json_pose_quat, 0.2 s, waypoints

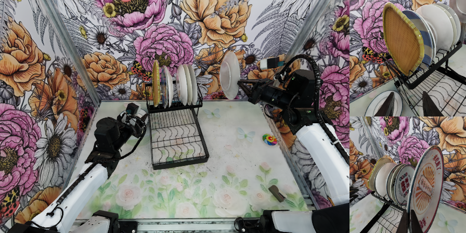R 412 -196 421, 74 66 -12, 63 -75 -22, 4. L 375 191 293, 90 -43 -11, -44 -86 -24, 39. Camera -65 57 794, 65 -1 -76, -1 -100 0
{"right": {"position": [0.412, -0.196, 0.421], "rotation": [0.302, -0.726, -0.187, -0.589], "gripper": 0.004}, "left": {"position": [0.375, 0.191, 0.293], "rotation": [0.066, 0.701, -0.254, 0.663], "gripper": 0.039}}

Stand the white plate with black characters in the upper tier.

{"right": {"position": [0.444, -0.155, 0.456], "rotation": [0.320, -0.749, -0.146, -0.561], "gripper": 0.000}, "left": {"position": [0.398, 0.220, 0.225], "rotation": [-0.063, 0.714, -0.405, 0.568]}}
